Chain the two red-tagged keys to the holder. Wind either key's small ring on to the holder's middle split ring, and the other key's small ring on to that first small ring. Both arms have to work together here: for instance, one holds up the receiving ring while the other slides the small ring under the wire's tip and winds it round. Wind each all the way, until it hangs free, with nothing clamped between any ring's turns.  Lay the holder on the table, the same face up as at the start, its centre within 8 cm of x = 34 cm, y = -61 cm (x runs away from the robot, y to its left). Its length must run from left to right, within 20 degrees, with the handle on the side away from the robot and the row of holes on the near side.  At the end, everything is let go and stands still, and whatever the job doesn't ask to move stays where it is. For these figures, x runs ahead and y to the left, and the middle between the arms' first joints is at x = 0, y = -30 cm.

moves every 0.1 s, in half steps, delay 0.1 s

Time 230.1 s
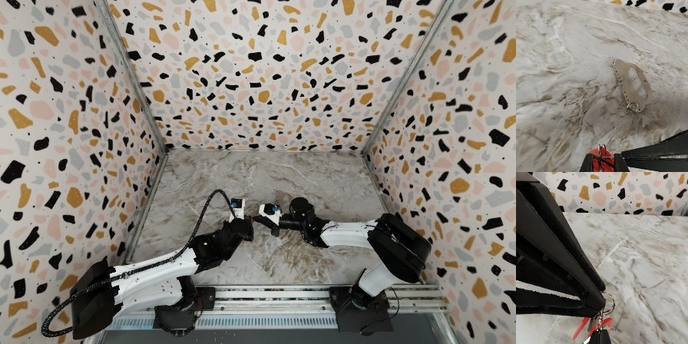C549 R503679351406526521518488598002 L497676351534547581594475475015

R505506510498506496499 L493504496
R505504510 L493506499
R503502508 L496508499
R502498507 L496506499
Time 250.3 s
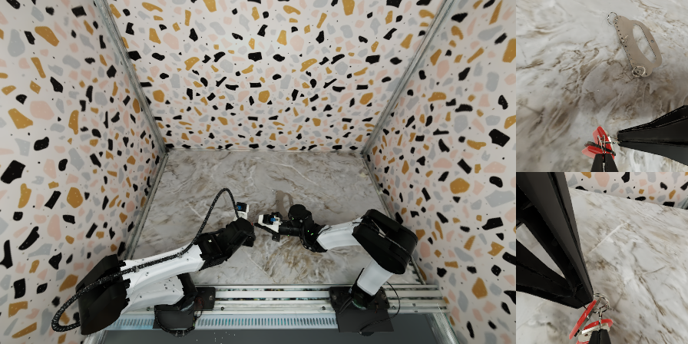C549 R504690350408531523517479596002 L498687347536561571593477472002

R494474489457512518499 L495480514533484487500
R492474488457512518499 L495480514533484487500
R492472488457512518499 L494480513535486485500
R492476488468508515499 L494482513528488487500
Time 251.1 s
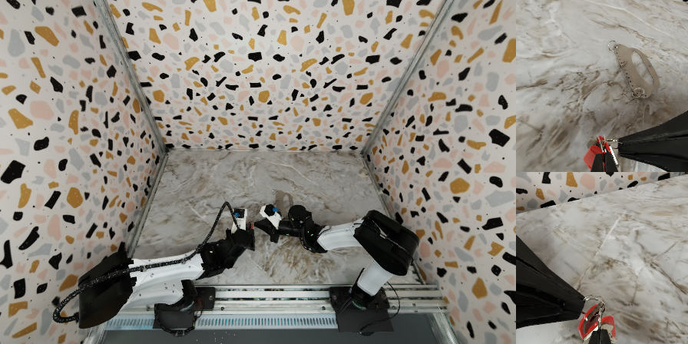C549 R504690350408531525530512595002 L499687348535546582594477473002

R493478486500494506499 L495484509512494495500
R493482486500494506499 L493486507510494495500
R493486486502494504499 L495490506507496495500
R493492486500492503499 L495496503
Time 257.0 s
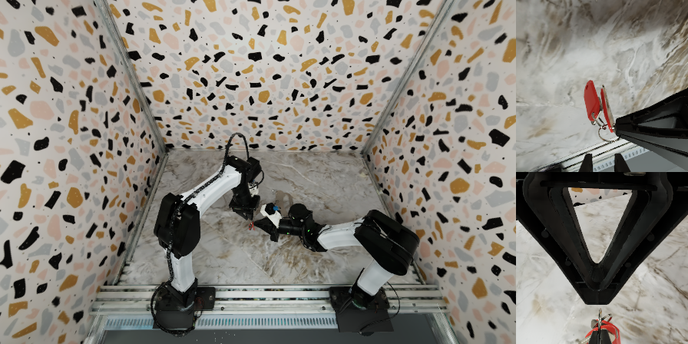C549 R503688350407528523527513595002 L499682352520596479593475475015

hold
L499500501
L500498503
R501500499 L497494503
R503500500 L496492504
R507498498 L495488506
R512496495 L495486509
R525494493 L497492516503506500500
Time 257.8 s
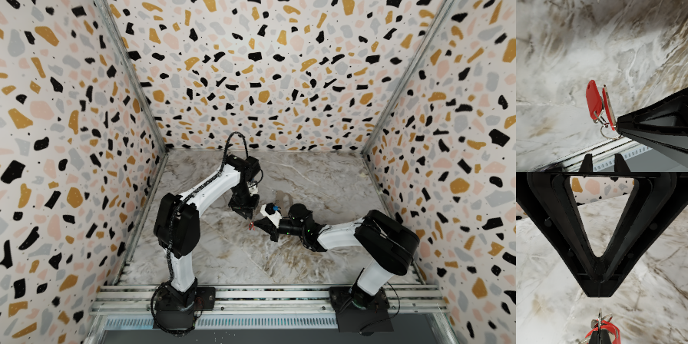C549 R503688350407528523527513595002 L498681353521596479593474475015

R536494489 L499498523506510500500
R547500489493502496499 L511512536508518499500
R552508487488504492499 L520524547513524501500
R548512494482510487499 L534536562518530500500
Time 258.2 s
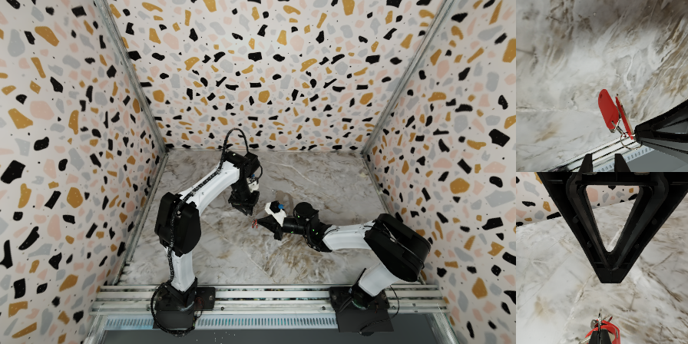C549 R508683350407526525529512595002 L499680357522596481591473468015

R544518499475514483499 L543540572524536500500
R531528498476512484499 L533532559521528500500
R526534507471516482499 L539532559524530500500
R521530516469522481499 L546534560526534501500
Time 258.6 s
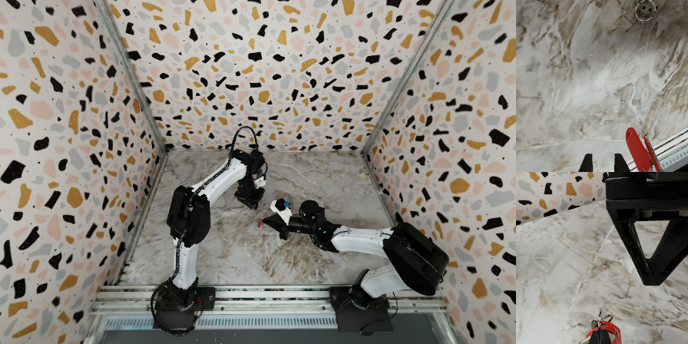C549 R513683349409533526533518593002 L504685365521597485586474455015

R517520517472520483499 L543528554524530500500
R520512520474524485499 L549536559524532500500
R521516519471528482499 L549540562526534501500
R521518516473524482499 L543534554523528501500
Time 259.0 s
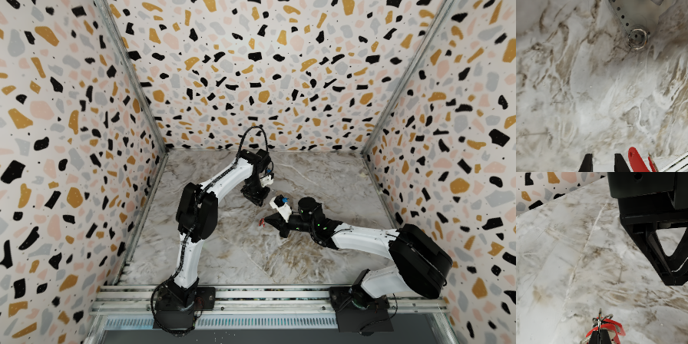C549 R514683352414541530542524587002 L509688372521597490579477443015

R523518513473526482499 L549540557526532501500
R529518512473528479499 L552542556527534503500
R526518507476524482499 L547532552526528501500
R530514505476526482499 L553538555528532501500
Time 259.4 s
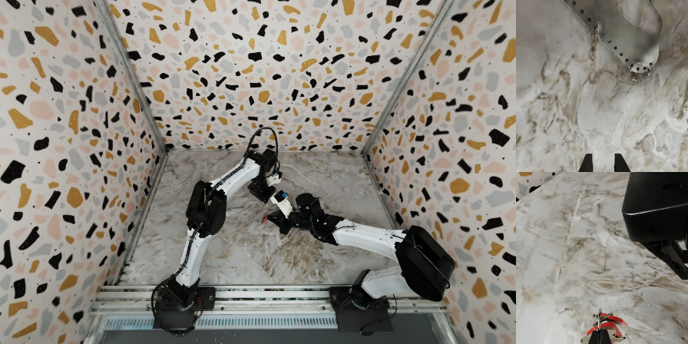C549 R517684355422551535554529579002 L515694379521598496569482430015

R533516502473528479499 L556542558528534501500
R528516498479524481499 L547534552526528501500
R531512498479526481499 L553542555528530501500
R539514495477528477499 L556546555530534502500
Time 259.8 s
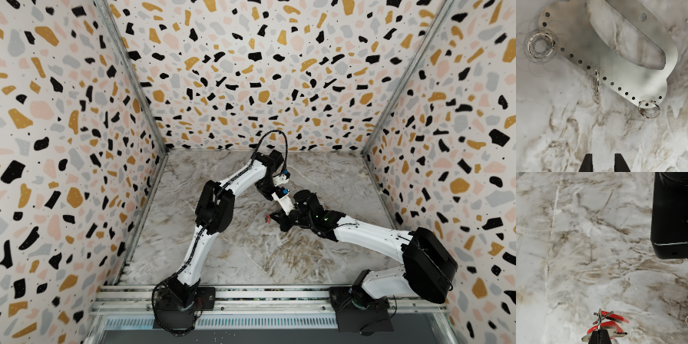C549 R520684356430560538565531570002 L522699385521598502559489420015

R535512496482524481499 L551534551526528501500
R541504493480526480499 L538524536520518502500
R549506490480528477499 L520512520514510502500
R557500487479532473499 L514502515513506501500
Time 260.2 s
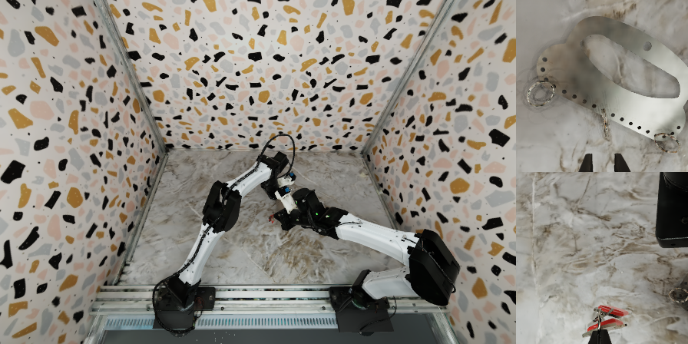C549 R524683356439569540574531559002 L527704390521598506549495413015

R564494485480536471499 L513502512510504501500
R571496480481536470499 L512502511510502501500
R571500477481532470499 L512502508507502501500
R565504478484528473499 L509504505
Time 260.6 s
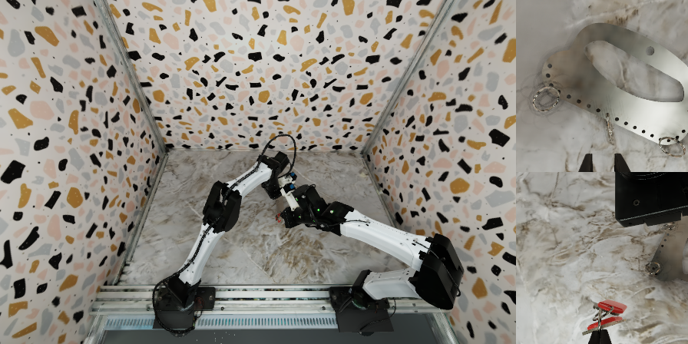C549 R530679355453577543585527546002 L528704391521597509547498412015

R558506479486524477499 L504504504
R548506481489520479499 L500504503
R543504485490518481499 L499504501
R536500486493514483499 L499504501
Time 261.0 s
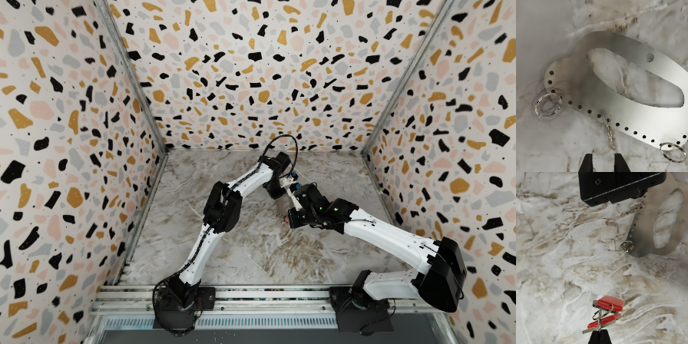C549 R537678353465583543591521535002 L529704391521597511547500412015

R535500488493514486499 L500504500
R535502488493512486499
R533500489493512486499
R526500491496510489499
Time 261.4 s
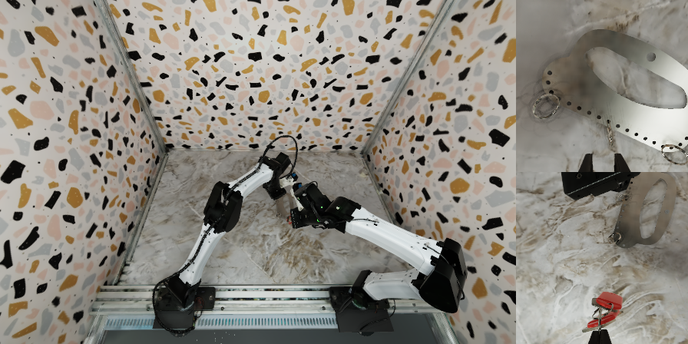C549 R540677352469585543593518531002 L528705391521597510547499412015

R522502493498508490499
R519506493498506490499
R515508495497506492499
R512506495498504493499
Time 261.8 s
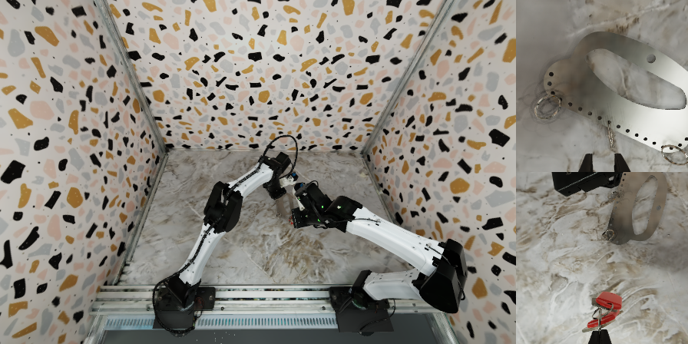C549 R541676351472586543594516529002 L529704392521597511547500412015

R511506496498504493499
R510504495500504494499
R507504498
R504502498
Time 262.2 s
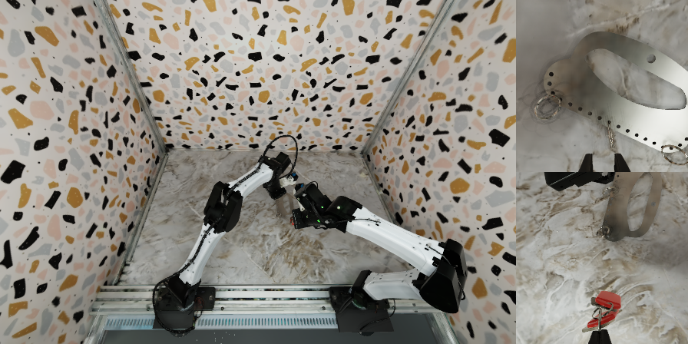C549 R542677351474587543595514528002 L529704392521597511547500412015

hold
hold
hold
hold
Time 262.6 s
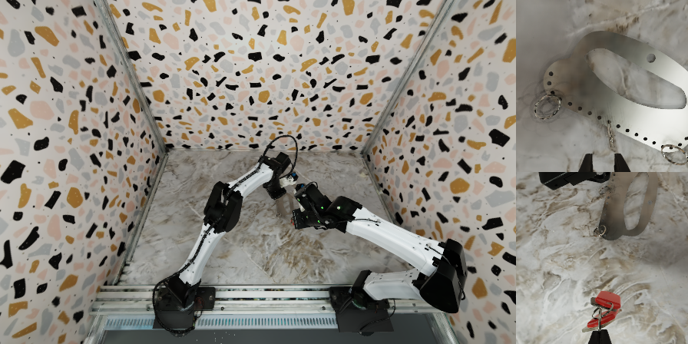C549 R543677351476587543595514527002 L529705391521597510547499412015

hold
L498508496503492503500
L498516490507486507500
L498524487509482508500
L501518487513482509500
L508496499516484503500
L508484509518486500500
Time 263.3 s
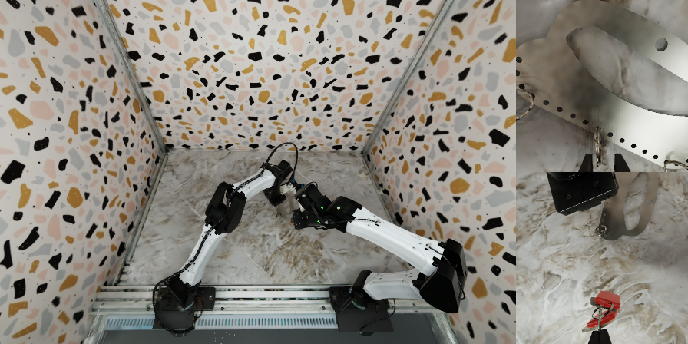C549 R543677350476587543595514527002 L528713388514599510551501414015

L505474512517490496500
L502478513513492498500
L504482511511494496500
L505484510511496496500
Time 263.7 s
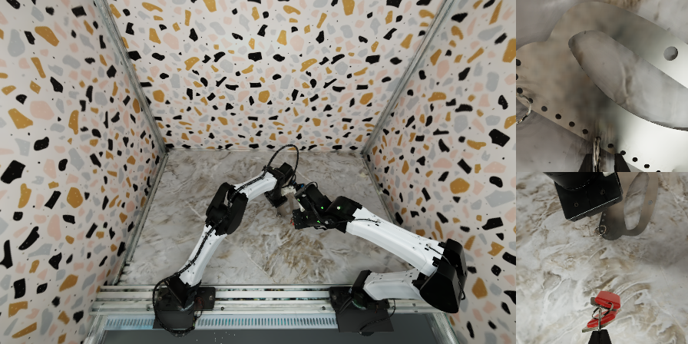C549 R543677350476587543595514527002 L528714388513598514555505416015

L505490510508496497500
L503490505507496498500
L502488504507498498500
L500488503506498500500
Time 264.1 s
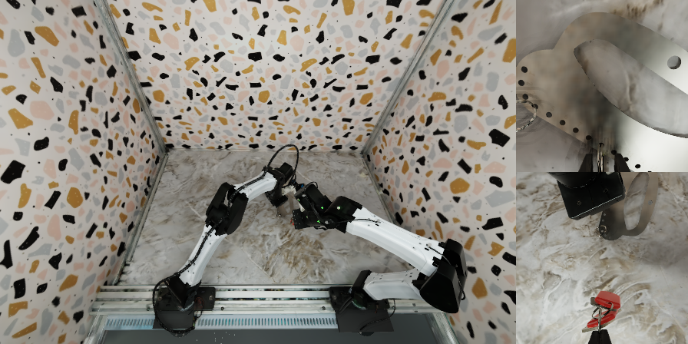C549 R543677350476587543595514527002 L529714389514598515555505417015

L500488503506498500500
L499488501
L499490501
L500490500
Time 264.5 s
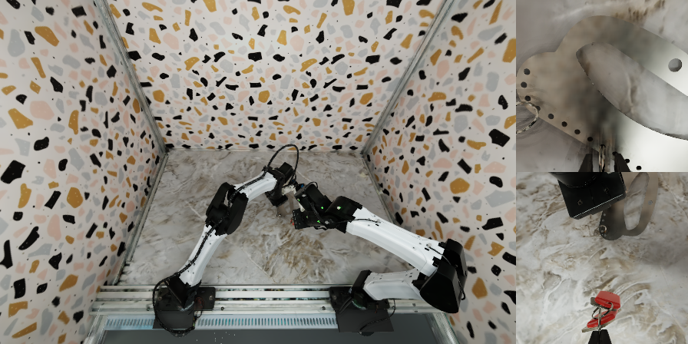C549 R543677350476587543595514527002 L529714390514598516555506417015

L499488499
L500488500
L500490500
L501490501
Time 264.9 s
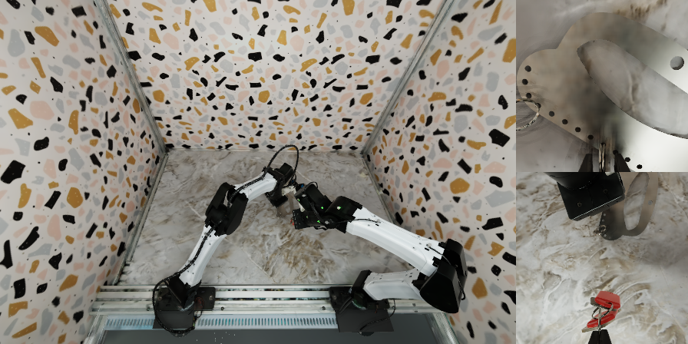C549 R543677350476587543595514527002 L529714390513598518556507417015

L501492501
L501496501
hold
hold
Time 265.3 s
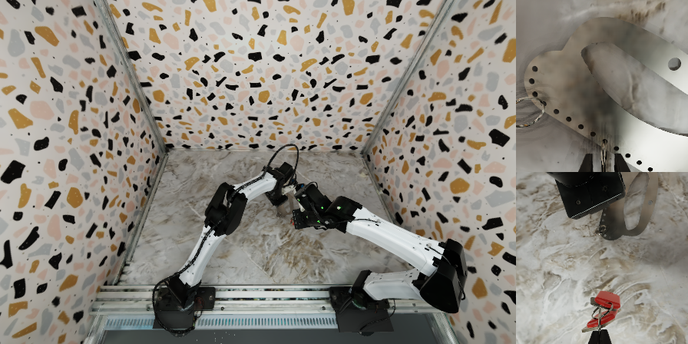C549 R543677350476587543595514527002 L529713390514597518556508418015

hold
L501498499
L500496497
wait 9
L499502499499500501485
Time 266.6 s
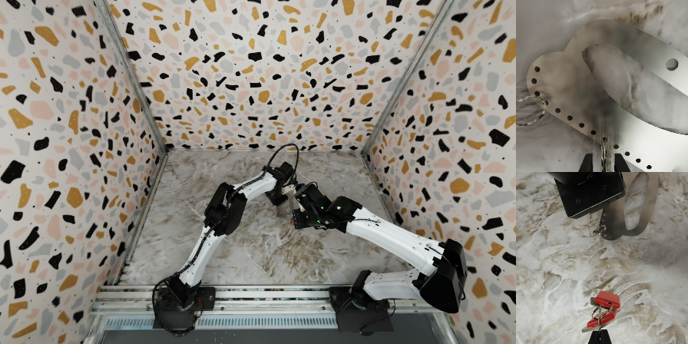C549 R543677350476587543595514527002 L529712390514597519556508418015

L500502500500500500485
hold
hold
hold
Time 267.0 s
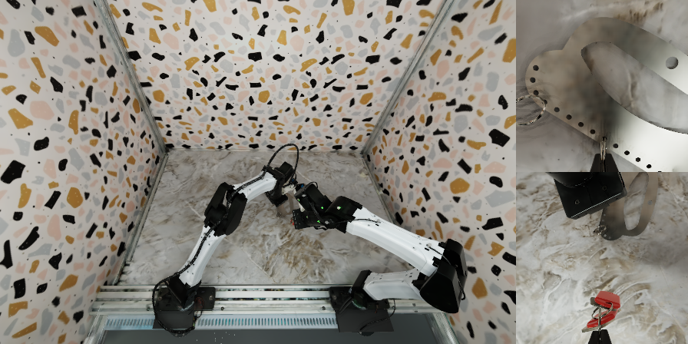C549 R543677351476587543595514527002 L529712390514597518556508417003

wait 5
R521502521496498510499 L499486501
R542502543494498519499 L496470504
R559502557492500525499 L492456506
R535500539495494517499 L491434510500502497499
R502500513498488511499 L490416518502504494499
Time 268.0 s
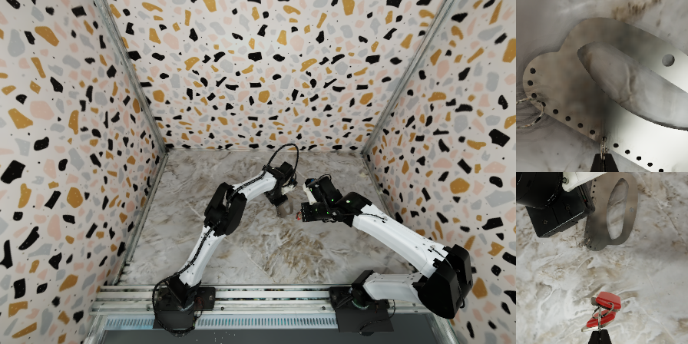C549 R551677358471586542595522521002 L528711389513598517556507417003

R483502495499486507499 L488406519501506490499
R487504494499490504499 L481404521501508487499
R493504496499494501499 L476410518499510486499
R497504497 L477416514496512483499
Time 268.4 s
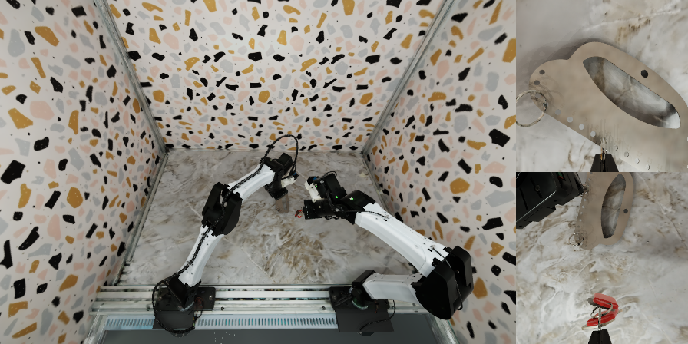C549 R551677358466585540593526524002 L527700391517597518555506417003

L483424504496514478499
L491428498494514473499
L498438485492510466499
L503448473490508459499
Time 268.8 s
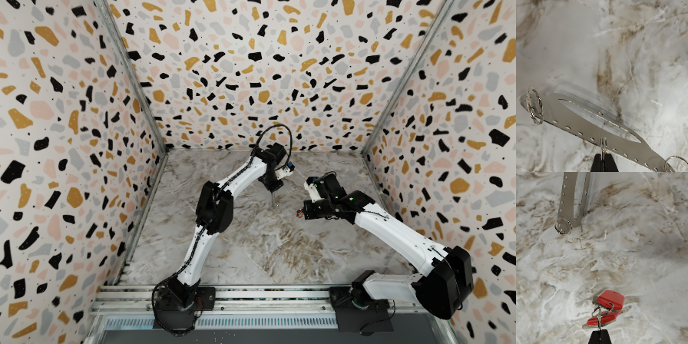C549 R550677358465585540593526525002 L524690393526595516552500415003

L510464461489504453499
L522468460490500445499
L533468463491496441499
L540464466490494435499
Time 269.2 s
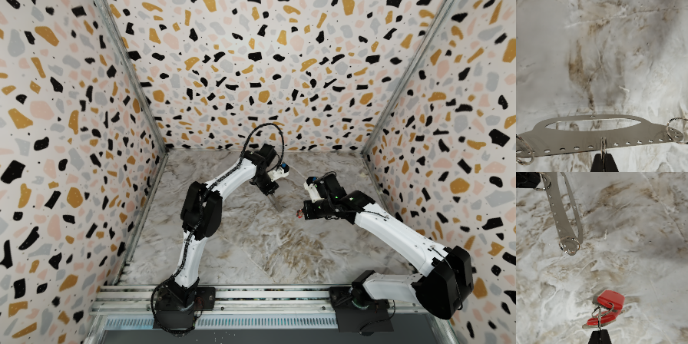C549 R550677358465585540593526526002 L522687382544589507551482416003

L542460471493492432499
L544456472493492430499
L542454473493490430499
L544448475493492430499
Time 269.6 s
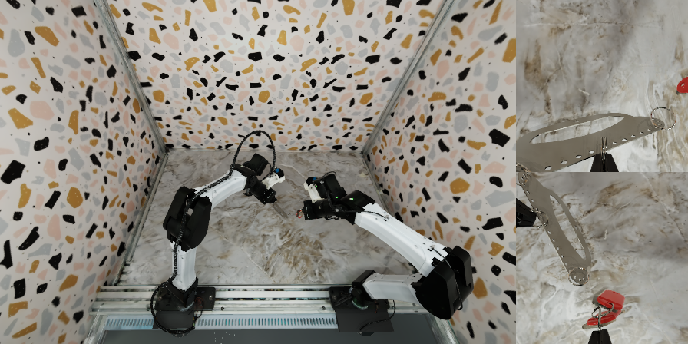C549 R550677358465585540593526526002 L524687374562578505550465421003

L544446475493492430499
L542444476494492428499
L539440474494492428499
L541438472496494427499
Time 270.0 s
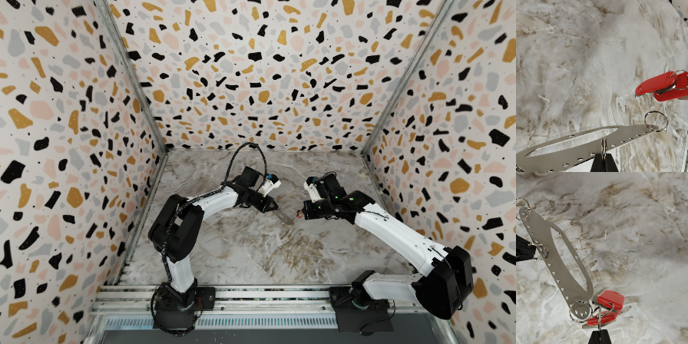C549 R550677358465585540593526526002 L526687366580560505545446429003

L541432472497494428499
L542428471500496428499
L547426474503498433499
L545424479506498436499
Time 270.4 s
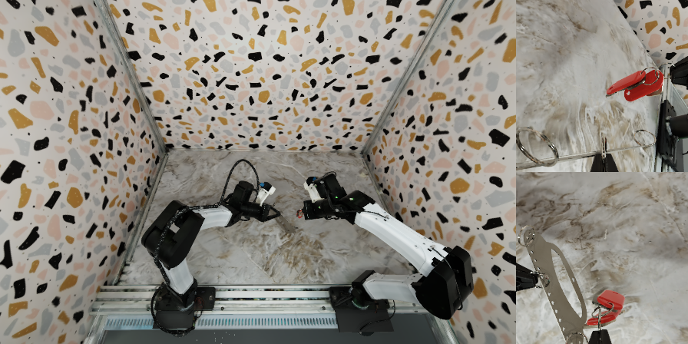C549 R550677358465585540593526526002 L529687359592538509535429439003

L549430493510500447499
L545450500507500458499
L537466506508500470499
L528474511509498478499
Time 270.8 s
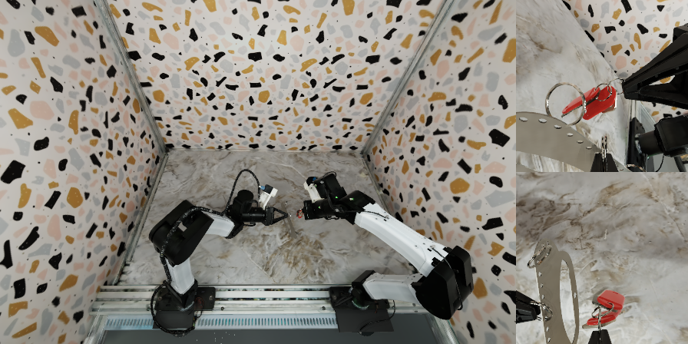C549 R550677358465585540593526526002 L535682356598518510520423440003

L525482514509498484499
L524490516509498490499
L525494517508500491499
L527492518509500492499
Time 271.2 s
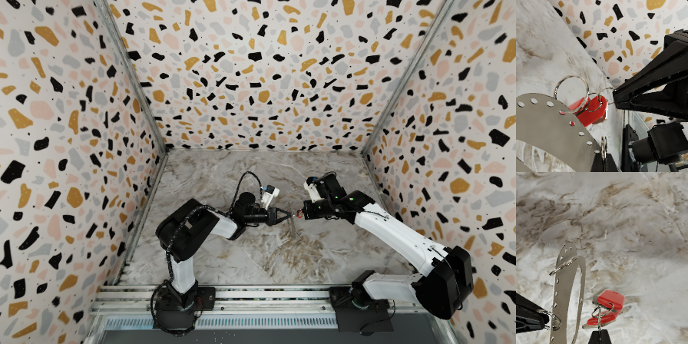C549 R550677358465585540593526526002 L537681355599514510517421441003

L525486520511500491499
L521480519512498489499
L518480519512498489499
L514482518512500489499
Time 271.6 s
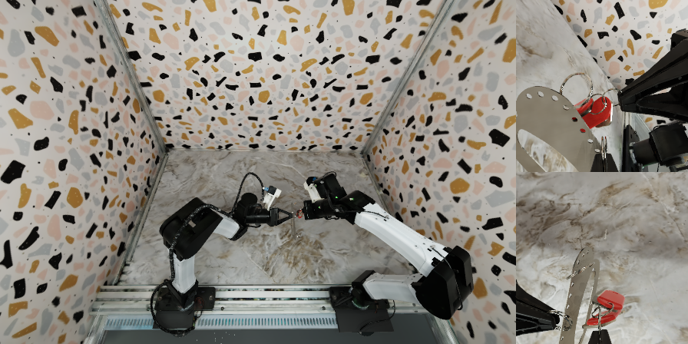C549 R550677358465585540593526526002 L539682356599514510517421441003

L514482518512500492499
L514484518512500492499
L514482518512500492499
L511484515511500494499
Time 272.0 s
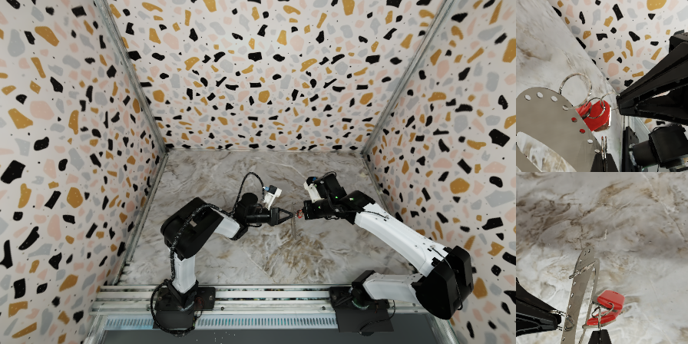C549 R550677358465585540593526526002 L540682356599512510516421440003

L506488508508500494499
L502492504505500497499
hold
hold
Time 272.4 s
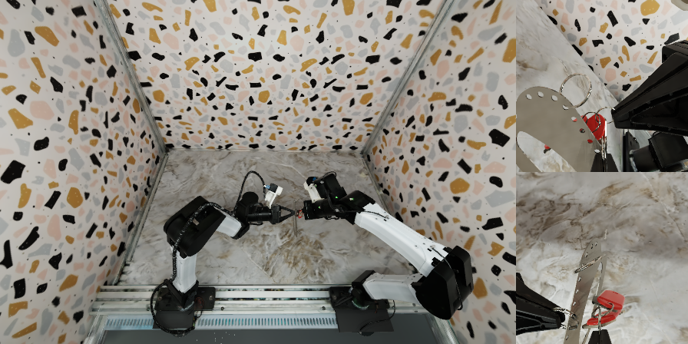C549 R550677358465585540593526526002 L541680358599509510514423438003

hold
hold
hold
hold
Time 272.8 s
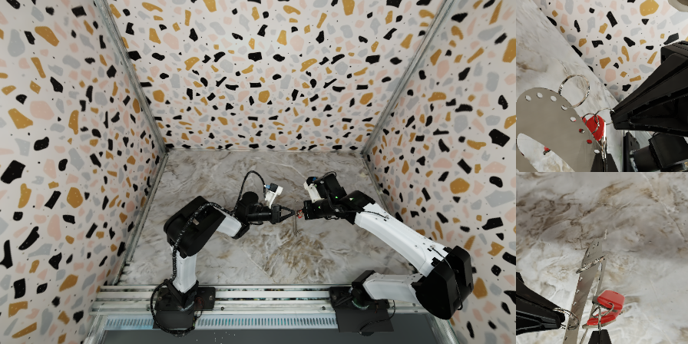C549 R550677358465585540593526526002 L541680358599509510514423437003

R500500500487496497499
R499498501474492493499 L500500500496498499499
R499494501463488491499
R501486499460486488499 L501500499493498499499
R506488487457484488499 L501500499491498498499
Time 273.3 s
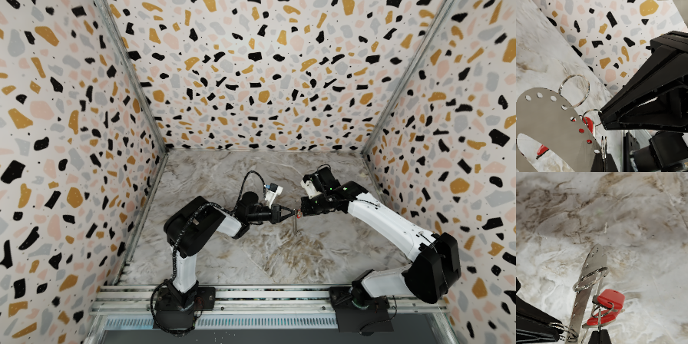C549 R549678361467590529593526524002 L541680358599509510514423437003

R507492477452482487499 L501500499490498499499
R511494472448482486499 L503500497491498498499
R512494471447482485499 L503500497491498498499
R514494467445482486499 L502500494491498498499
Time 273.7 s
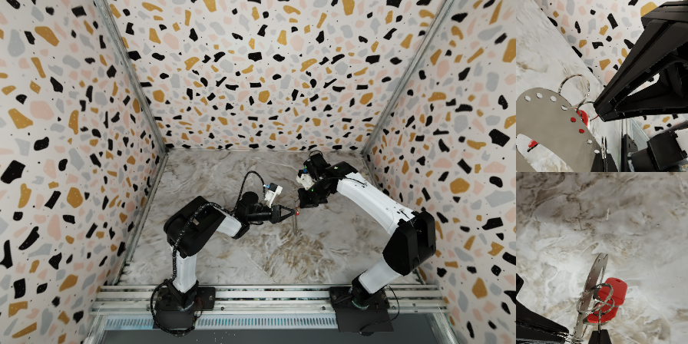C549 R548677363471595508593526525002 L541679358599509511514422439003

R516492464445482486499 L502500494490498499499
R517492459458486490499 L502502494490498499499
R516490458470490492499 L500502497490498499499
R517488456493498499499 L500502497491498498499
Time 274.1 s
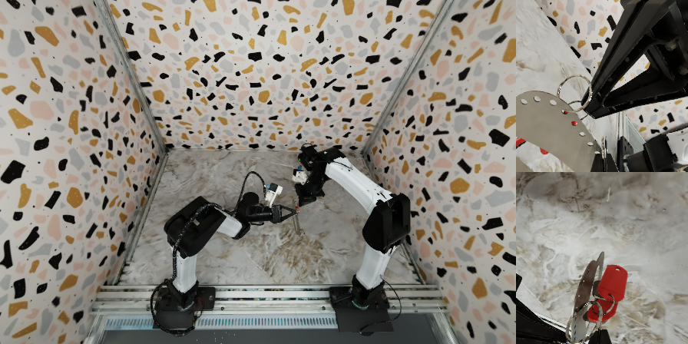C549 R548678364476596489593526526002 L542679358599508512514419442003

R512486465512504505499 L498502496491498498499
R510488471529508510499 L498502496493498499499
R506478481539512513499 L498504496493498499499
R501476496546512514499 L498506496493498499499
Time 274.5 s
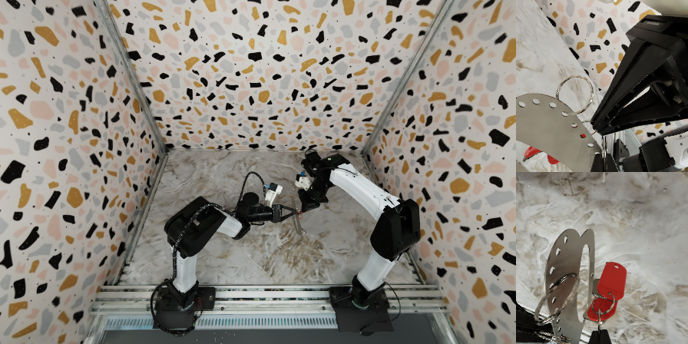C549 R551679359475596493593526525002 L542678358599507513513418445003

R496482504549514514499 L500504494493498499499
R496488510535510509499 L498506496494500500499
R495486514522508506499 L498508496
R495484517513506503499 L497508497
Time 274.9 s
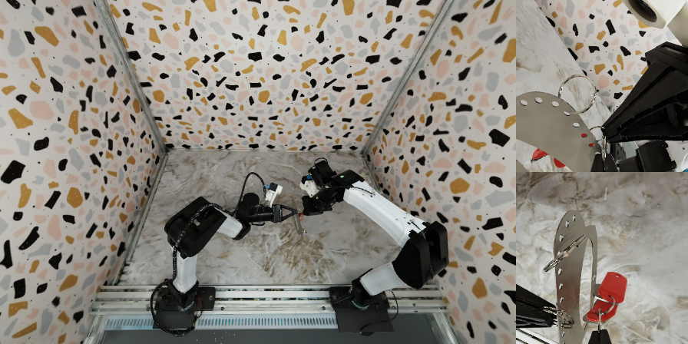C549 R551678357469594512593527526002 L542678358599506513513416447003

R498490509507504501499 L497508497
R501492501 L497508497
R503492497 L497506497
R501492496 L499504499
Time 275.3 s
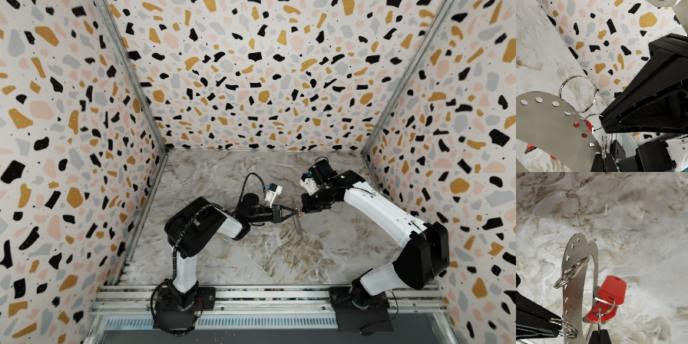C549 R550678359468593517593527526002 L542679358599507513513416447002

R501494496
R501494496
R503494497
R501496496
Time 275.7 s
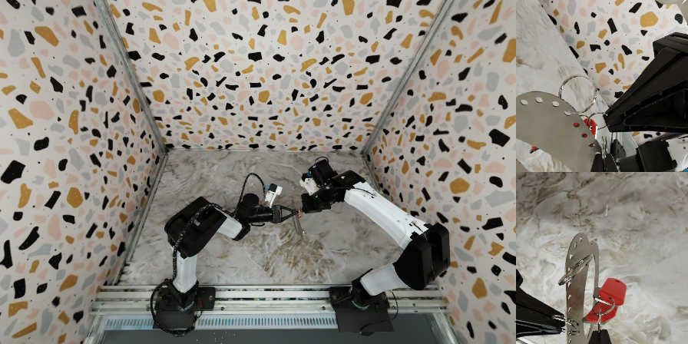C549 R550677359468593517593527526002 L542679357599507513513416448002

hold
hold
hold
hold
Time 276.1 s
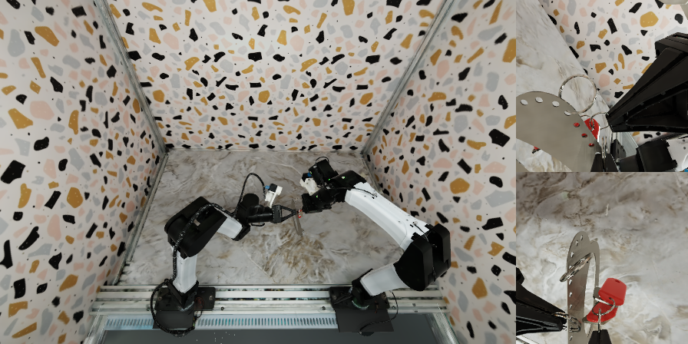C549 R550677359468593517593527526002 L542679357599507513513416448002

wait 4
L504500498
L507500498
L511500499
L515498498
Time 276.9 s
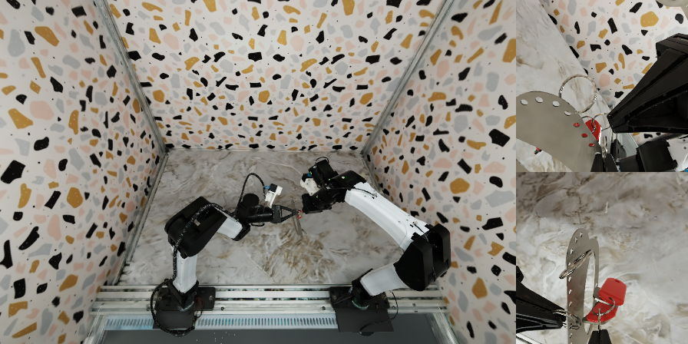C549 R550677358469593517593527526002 L542679357599508513513416448002

L518496497
L518494500
L514490505
L512488508
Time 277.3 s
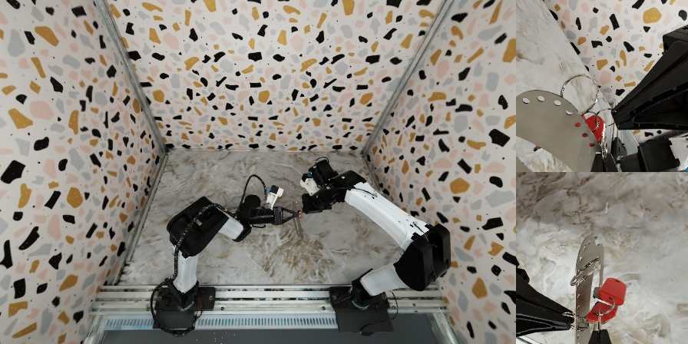C549 R550677358469593517593527526002 L543681356599509512514415449002

L510482506
L510482506
L510482506
L510482506
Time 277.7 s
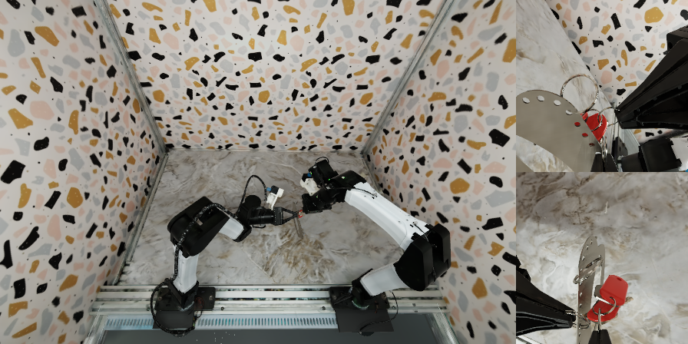C549 R551677358469593517593527526002 L543681356599509512514415449002

L509484505
L506492502
hold
hold
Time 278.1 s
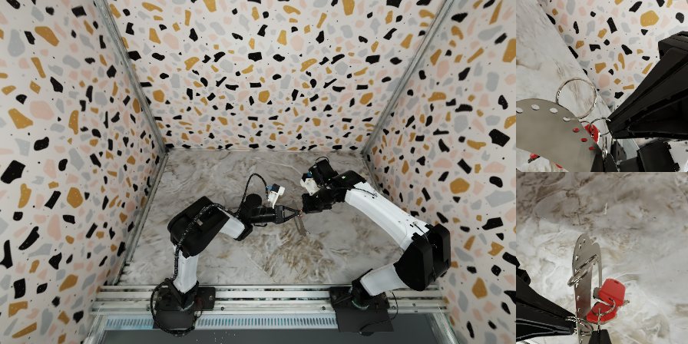C549 R551677359469593517593526526002 L544679357599507513513416447002

hold
hold
hold
hold
